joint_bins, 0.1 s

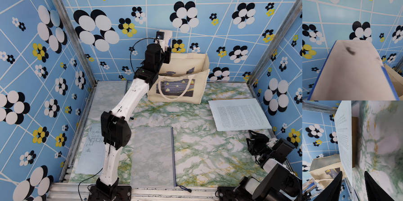R joints -43 65 13 14 -40 64, 266 -411 80, 88 4 -48, -48 -2 -88, 49. L joints -27 124 130 -7 -11 0, 593 42 415, 96 -28 -4, -28 -96 0, 56. Camera -120 77 893, 61 4 -79, 1 -100 -4

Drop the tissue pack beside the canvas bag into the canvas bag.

128 128 128 128 128 128 132 128 130 129 125 128 128 137
